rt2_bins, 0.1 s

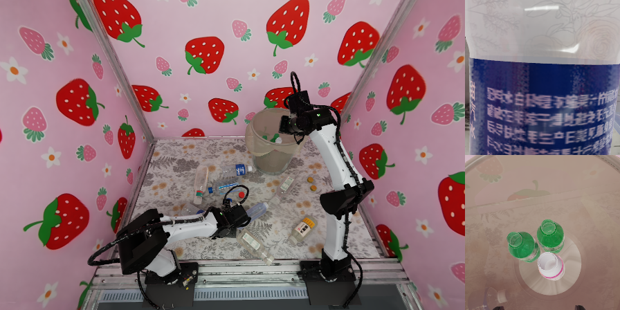R 482 -174 334, 67 1 -74, -13 -98 -13, 47. L 163 99 35, 29 -2 -96, -10 -100 -1, 56. Camera -118 62 883, 64 0 -77, -1 -100 -1

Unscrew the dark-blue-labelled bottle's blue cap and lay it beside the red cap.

0 123 130 129 130 129 131 127 128 129 140 128 128 128 113
